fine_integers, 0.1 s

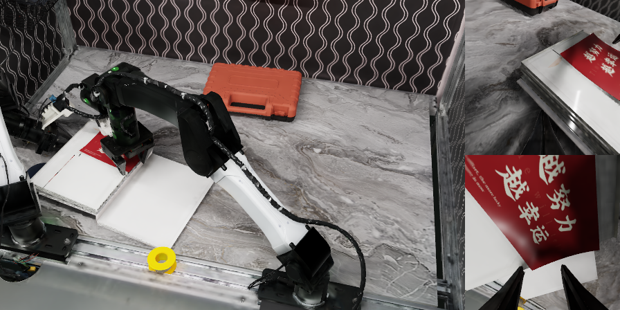R 215 147 73, 4 2 -100, 82 -57 2, 54. L 293 343 24, 33 -76 -57, -84 -51 20, 0. Camera -569 -286 938, 70 17 -70, 23 -97 0
21469,14701,7276,-27828,-14540,-677,5380,29257,34335,2400,21046,-10428,9429,0

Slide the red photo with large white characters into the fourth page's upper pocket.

21566,14850,7511,-27816,-14470,-793,5356,29269,34344,2395,21036,-10444,9436,0
